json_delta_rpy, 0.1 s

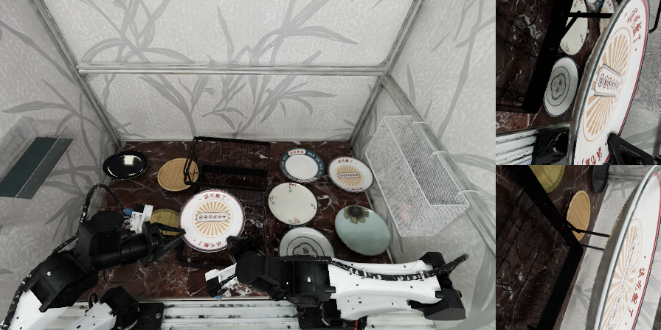R 134 -9 264, 69 57 -44, 31 33 89, 5. L 143 127 280, 45 -75 -48, 23 -42 88, 28. Camera -114 -41 887, 63 -2 -78, -1 -100 1

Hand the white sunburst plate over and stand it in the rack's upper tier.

{"right": {"position": {"x": -0.9, "y": 0.9, "z": 3.9}, "rotation": {"roll": 0.8, "pitch": 0.8, "yaw": -0.7}, "grip": 0.00}, "left": {"position": {"x": 0.2, "y": 0.3, "z": 5.2}, "rotation": {"roll": 2.1, "pitch": -2.7, "yaw": -2.0}, "grip": 0.31}}
